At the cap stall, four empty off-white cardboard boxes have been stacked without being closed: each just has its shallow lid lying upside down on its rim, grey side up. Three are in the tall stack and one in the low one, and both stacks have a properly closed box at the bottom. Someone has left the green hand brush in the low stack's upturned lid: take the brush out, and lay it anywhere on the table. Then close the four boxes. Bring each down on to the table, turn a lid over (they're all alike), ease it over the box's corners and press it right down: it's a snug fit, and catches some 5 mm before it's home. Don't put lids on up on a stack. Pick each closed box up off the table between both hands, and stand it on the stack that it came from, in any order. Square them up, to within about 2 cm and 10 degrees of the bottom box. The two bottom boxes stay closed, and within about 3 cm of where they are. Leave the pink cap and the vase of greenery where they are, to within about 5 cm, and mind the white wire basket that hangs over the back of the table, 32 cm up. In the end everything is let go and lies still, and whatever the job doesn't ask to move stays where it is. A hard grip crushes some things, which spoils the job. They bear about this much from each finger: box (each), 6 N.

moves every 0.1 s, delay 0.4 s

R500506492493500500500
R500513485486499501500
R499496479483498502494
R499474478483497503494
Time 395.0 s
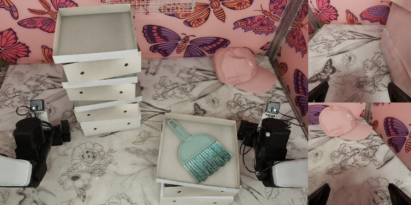C551 R586681372528543586596495471093 L417681376488541591599503512094

R489449482486492503489
R478440483486488503492
R459450480483482503489
R445460479481477503493
R431473479482472502490
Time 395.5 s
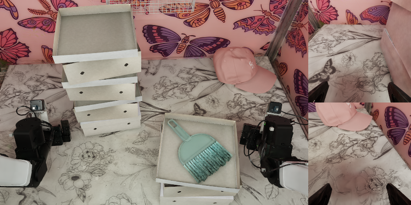C551 R586674367526554580596493474084 L417681376488541591599503512094

R427478480484470502493
R423485481486469501491
R422488484488469501494
R421496486489470500491
R421500486489470499494
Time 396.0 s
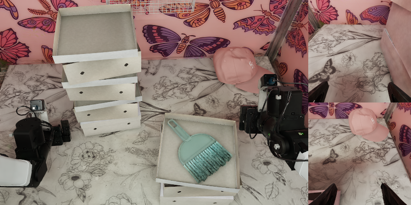C551 R568654364505563577600494499070 L417681376488541591599503512094

R425502487491473499492
R429501489493475500495
R444504492496481501500
R456506494498485501500
R474507497499491501500
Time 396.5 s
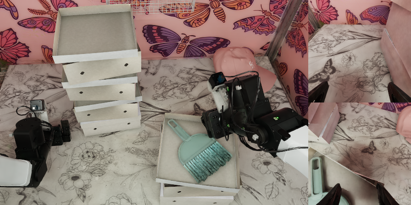C551 R536653358476575562592497540056 L417681376488541591599503512094

R483506500501494501500
R490501502502497502500
R493499501502497502500
R493498500502498501500
R494498500
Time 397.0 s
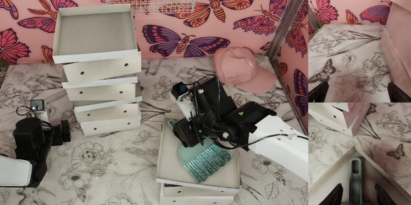C551 R519658354466580549581500558053 L417681376488541591599503512094

R494498500
R495498500
R496498500
R498499501
hold
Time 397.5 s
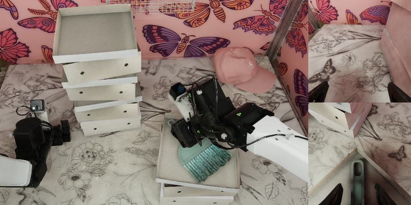C551 R517659354465580549581500559053 L417681376488541591599503512094

hold
hold
hold
R499501501
R498501502501500501500
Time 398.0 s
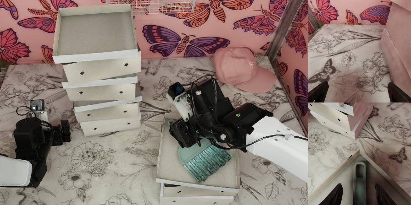C551 R516658354463579549580500560053 L417681376488541591599503512094

R498506503501500501495
R498510502501500501495
R499512501500500500490
R500511500500500500492
R500506501500500500485
R500502500500500500489
R500501500500500500483
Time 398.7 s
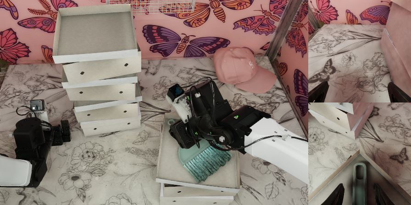C551 R516661354463579550580500560047 L417681376488541591599503512094

R501501500499500500488
R502503498499500499484
R504505496497500499489
R506504493494500496487
R508503490490500493487
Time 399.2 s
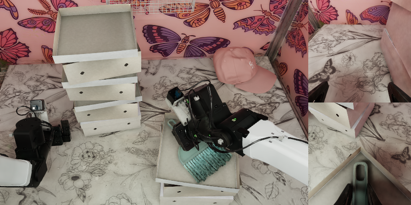C551 R516663354463579549580500560024 L417681376488541591599503512094

R507493491487500491490
R506483493486500490490
R503474498491500494490
R500469501496500497490
R502480498
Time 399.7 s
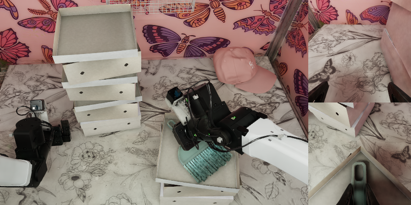C551 R516663354465581547580500560021 L417681376488541591599503512094

R503490497
R504496495
R502496497
R501494499
R501493499
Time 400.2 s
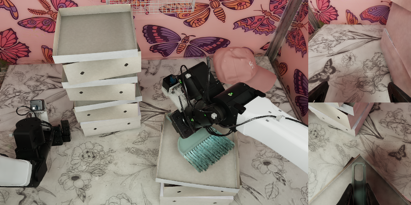C551 R516655355469586541580500560021 L417681376488541591599503512094

R500493500
R500495500
R500497500
hold
hold
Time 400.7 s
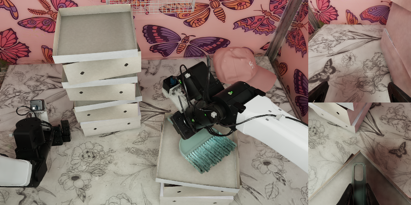C551 R516655354471587539580500560021 L417681376488541591599503512094

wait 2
R507497498500502500490
R514496496500503500490
R535490494500509500490
R554484492501514501490
R572484491502520502490
R577489489502522501490
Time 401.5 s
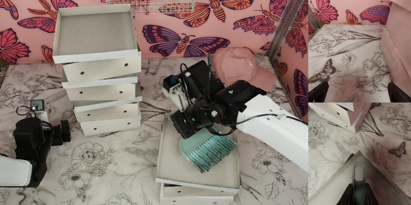C551 R516655354471588539580500560021 L417681376488541591599503512094

R577499490501524501490
R576505493501525501490
R575514495502526501490
R574518497504526501490
R570525500506526501490
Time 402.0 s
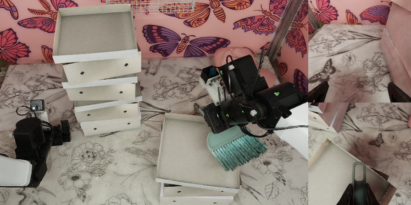C551 R542646354479584551592500539021 L417681376488541591599503512094

R567528505509525500490
R562535509510522499490
R560539512512521498490
R555544513512518498490
R551548514512516497490
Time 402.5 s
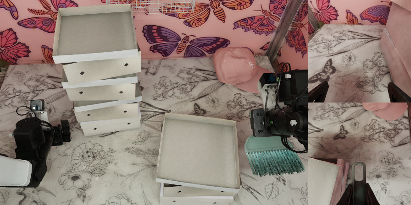C551 R571652352498583556600500504021 L417681376488541591599503512094

R543550514511513497490
R537551513510511497490
R529544511509508497490
R524538510508506497490
R517530509507504497490
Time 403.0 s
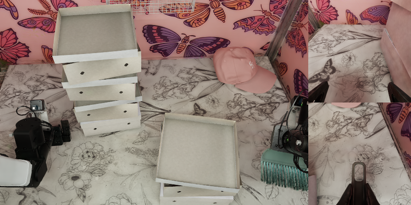C551 R593673352515580557597499475021 L417681376488541591599503512094

R511526506506502498490
R506521503504501499490
R504519500503501499490
R502515498502501500514
R500513495501501500506
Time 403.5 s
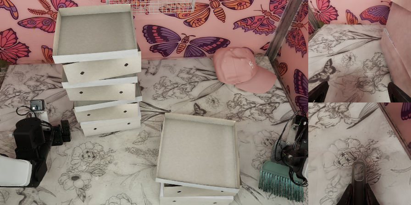C551 R602693353521580556594499466021 L417681376488541591599503512094

R499509492499501501517
R497510489497501502510
R497500487496501502511
R497489487496501503500
R499477493499501501500
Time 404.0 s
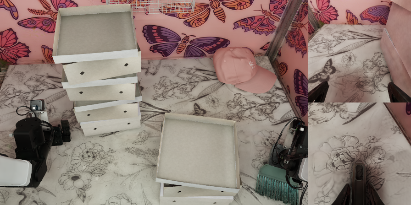C551 R602699354522579557594499465031 L417681376488541591599503512094

R503468501503501499500
R502481500
R500496495
R499505492497501502500
R499506493
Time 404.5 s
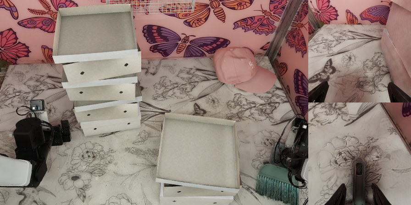C551 R603691354522578558594499465043 L417681376488541591599503512094

R500504495
R500503496
R500502497
R500502497
R500502497
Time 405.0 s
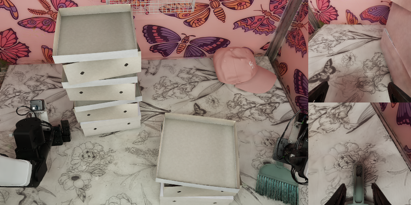C551 R602690354522579557594499465043 L417681376488541591599503512094

R500502498
R499502498
R498502498
R498502498
hold
hold
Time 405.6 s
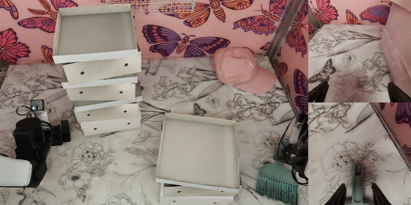C551 R603690353522579557593499464043 L417681376488541591599503512094

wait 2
R490503494495491501500 L504507490495502499493
R480506487489482503500 L508515480490504498493
R467499482485467504491 L521513461487510496482
R459490481483456504491 L532509447484514493485
R457477486487451505488 L548501444485520492478
R455473486490449506492 L557499447486524492485
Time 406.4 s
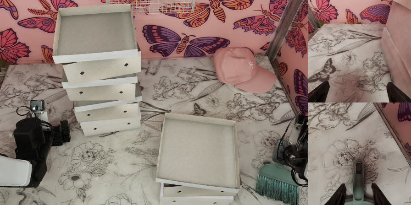C551 R601691351518581555595499469043 L417682374489543589599503511087

R455477484493450508490 L564505451484527493480
R455479482495451509494 L565508454483528494487
R456480482498454511491 L568505460483529495482
R457481483500456513494 L570495467486528495488
R458480484503459514491 L572489471488528495482
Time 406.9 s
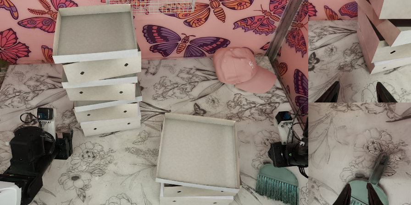C551 R589685348491588546599501516026 L433675360512547587599496489056

R459479484505460515494 L571490472488527495488
R459478485508462516494 L569491471487526496482
R460477487510464517500 L569490471488525497488
R463478489510469517500 L565487474489522497489
R467479491510473516500 L560487476490520497495
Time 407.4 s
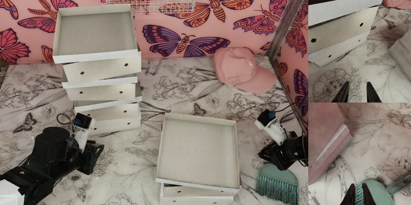C551 R576677343461586534577510563013 L463674348547558567586486451026

R469487495508480513494 L548492484493514498492
R471494499506486511494 L539498490495510498500
R475500498502490508500 L526505495496505499500
R478505497499494507500 L518506500497503499500
R484505496497496506500 L512500502
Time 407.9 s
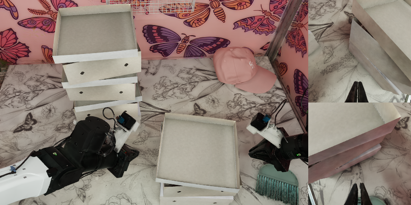C551 R565671340437574524546509589000 L492669339567563539565475428000

R489503496497498505500 L510494503
R492501497497499505500 L508491502501500497500
R493501496496499505500 L508491502501500497500
R493500496496499505500 L507492501
R493500496496499505500 L506493502
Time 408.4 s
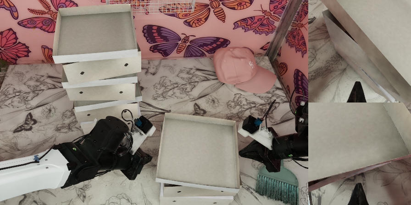C551 R560672340433571522538507592000 L497674338567566533562473426000

R493500496496499504500 L505494502
R495499496497499503500 L503497501
R497499497498500502500
R499499498
hold
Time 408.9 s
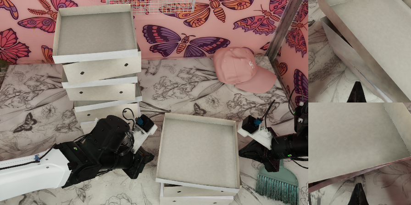C551 R559672340432570521537508593000 L499672338569565533561473426000

hold
hold
hold
R500500500500501500500 L502500501
R500501501499503500500 L504500501500501500500
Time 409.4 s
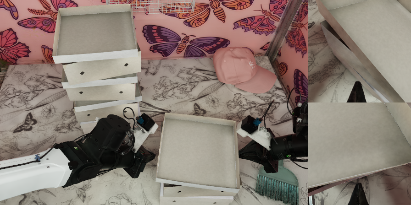C551 R558672339430569519536511592000 L500672339569564533561472426000

R496500500499503500500 L509498501500502500500
R492500499500503501500 L514497501500503499500
R489497498501501501500 L516494499501504497500
R488495498502500503500 L515494496501504497500
R490491499501500503500 L510491494500504497500
R491489499501500503500 L508488494499504498500
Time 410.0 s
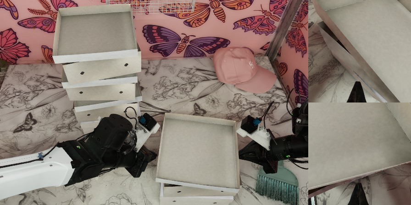C551 R557672338430569519538514591000 L501672339569564533561472425000

R488482501 L502482494499503498500
R485475503 L497476493499503498500
R473470508503496501500 L484471492500503498500
R464469512503494501500 L475466491501503497500
R451475513503491501500 L463469490502502497500
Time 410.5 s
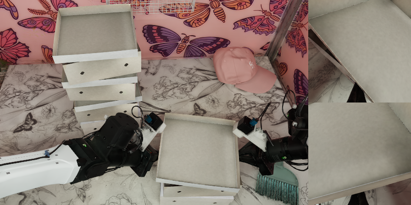C551 R554672337429568519539517590000 L504671339570565531559472424000

R445480515504489501500 L456477486502503498500
R439484515504486501500 L451488480500504499500
R436485518505485501500 L450498475498505501500
R436486522506485501500 L451503472497506502500
R435486523507484501500 L452505470496507502500
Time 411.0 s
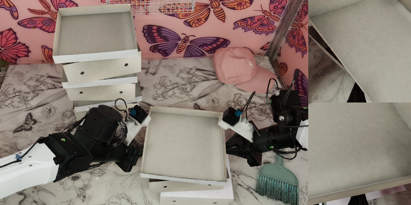C551 R542664339428569512531516594000 L492663339566566536565474429000

R435487524508484501500 L454507470496508502500
R434489524509484502500 L456509471496508501500
R433493522509484502500 L458513472497508501500
R432496521510483502500 L459516473497507501500
R435505518511482501500 L463525473497505501500
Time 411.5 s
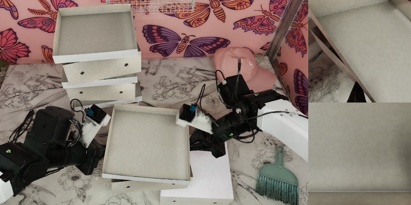C551 R518663340430571493509518598000 L468659336560567543572478434000

R438513514512481501500 L469532472497503500500
R452525508512482500500 L483542469497503499500
R463534504512483500500 L495546469498503498500
R475535502511486501500 L508544472499505496500
R480533502511488503500 L513539478499504495500
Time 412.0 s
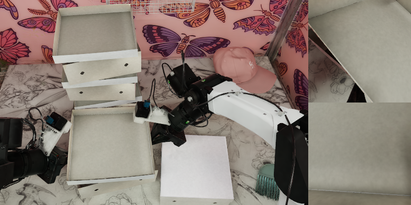C551 R494666345435573480488516598000 L445663333551570549580482443000

R483527501510491504500 L514530485501505495500
R485525499508492504500 L514524490502505495500
R484519499507493504500 L511517495503504495500
R484515499506494505500 L510513498502504495500
R487513500506495504500 L508511497501504496500
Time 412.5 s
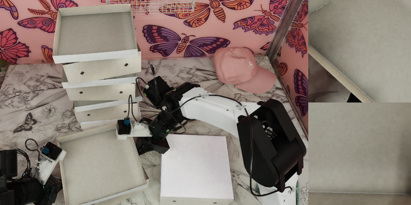C551 R487681344443578474475514596000 L441680323547574548582483446000

R489512500505495503500 L507511496500504497500
R494510503505496502500 L504511490498504498500
R500509505505497500500 L502512485496504498500
R505500506502500498500 L498504484494502497500
R509493507500503497500 L496498481492499496500
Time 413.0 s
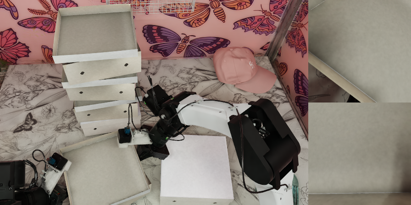C551 R487689344445579474473512596000 L442688320548574547581482445000

R511485507491517493514 L495488484485487490514
R510477509484530489507 L496479488479478485507
R508470510476545485507 L497477492471466478507
R507465509472555482500 L499480492464458474500
R507464507470560481512 L500483492461454471512
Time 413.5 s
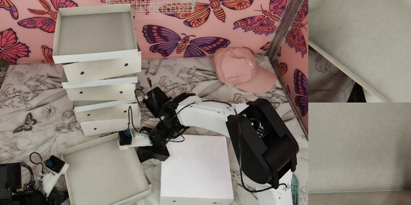C551 R488690343446580473474515595001 L440689319547575546583479448002

R507466506469562480509 L500484493460451471509
R505471506469563480514 L499486494460450471513
R504475507469564480510 L500488494460450472509
R502480508470565480515 L500493493460450472515
R500482508471565481510 L501497493460450473511
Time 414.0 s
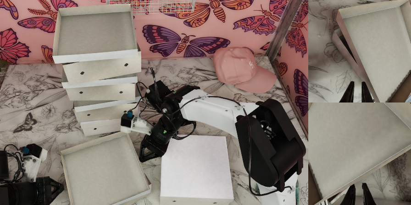C551 R491683342449581472531547582016 L437679320546577544586450497016

R499487510472565481516 L502502492460451474516
R498489511473565482511 L504504492460451475511
R498493512474565482517 L505507492460452476517
R497496512474566482512 L505508493460452477511
R496499512475564482517 L505511493460454479517
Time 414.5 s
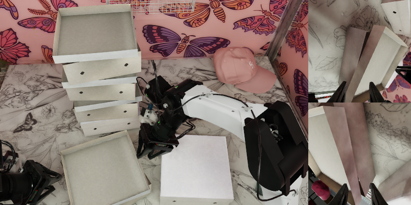C551 R492678341453584473585551511039 L436674321547579539548440564040

R495502512477563483512 L505512494461455481512
R495503512484550486511 L505511493467465485511
R496506512489537489506 L505510491474474489505
R498506512496523492500 L504507490482484493500
R499506512501513494500 L504505489488491495500
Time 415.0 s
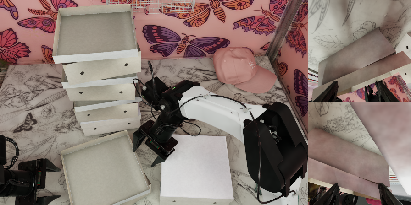C551 R492678340456586475572517432066 L436677321549581531487472595067

R500506511503507495500 L503504488491495497500
R500505511504504496500 L503504488493497497500
R500505510505502497500 L503504488494498498500
R500505510505501497500 L503504488494499498500
R499504509505500498500 L503504488494499498500
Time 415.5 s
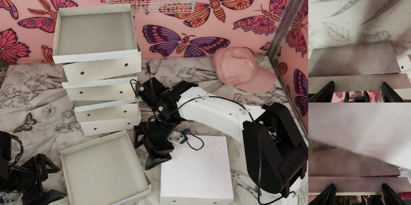C551 R491679341457587477542497409074 L437679323551582527460495591074

R499502507504500499500 L503504489495500498500
R498499505 L502503491496500499500
R498497503 L502502495
R499497502 L501500498
R499498500
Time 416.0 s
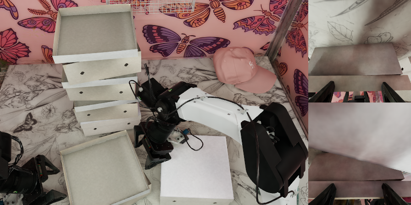C551 R491680342459589480540498408074 L437680321551582525458498591074

hold
hold
hold
R499498499500502500500 L500500503500500502500
R498498498500504500500 L499500505499501504500
